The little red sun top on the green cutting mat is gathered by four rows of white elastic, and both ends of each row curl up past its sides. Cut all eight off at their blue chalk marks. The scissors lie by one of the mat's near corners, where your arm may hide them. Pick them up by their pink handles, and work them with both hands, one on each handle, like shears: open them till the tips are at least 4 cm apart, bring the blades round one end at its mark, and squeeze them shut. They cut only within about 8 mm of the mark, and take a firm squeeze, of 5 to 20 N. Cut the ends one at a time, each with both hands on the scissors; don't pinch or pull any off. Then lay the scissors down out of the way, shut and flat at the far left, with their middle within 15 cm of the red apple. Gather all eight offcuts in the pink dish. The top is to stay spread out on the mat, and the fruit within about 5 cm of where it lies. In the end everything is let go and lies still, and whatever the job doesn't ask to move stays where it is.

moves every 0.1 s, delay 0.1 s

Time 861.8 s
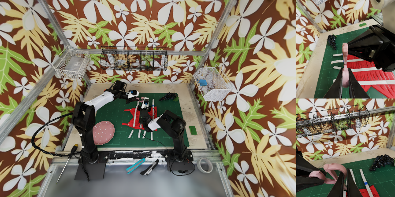C553 R494671382506496600598519495009 L480673381589546506495523403009

R512464500502495512493 L501463499501502489492
R518464500502495512493 L508462500502501490492
R523466501503495512493 L512464501502501491492
R527480501503495511493 L517477502502500492492
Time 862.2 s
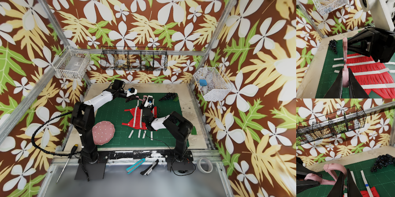C553 R498665382504496600596527497009 L481667381593538503494522403009

R528491501503495510493 L520489502502500492492
R520497501502496507493 L515495502501500494492
R514507501500497504493 L512506502501500496492
R510512501 L510512501
